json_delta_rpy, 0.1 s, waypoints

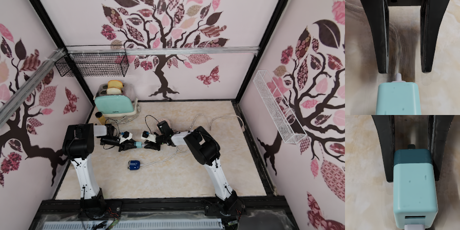R 341 112 28, -1 86 -51, 100 0 -1, 27. L 346 184 24, 0 -91 -42, -100 0 -1, 26. Camera -123 -56 869, 64 0 -77, -2 -100 -1

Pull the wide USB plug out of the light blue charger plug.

{"right": {"position": {"x": 4.6, "y": 12.9, "z": 2.5}, "rotation": {"roll": 0.6, "pitch": -0.6, "yaw": -0.5}, "grip": 0.31}, "left": {"position": {"x": -0.5, "y": 0.7, "z": -0.3}, "rotation": {"roll": 0.5, "pitch": 0.1, "yaw": 0.0}, "grip": 0.00}}
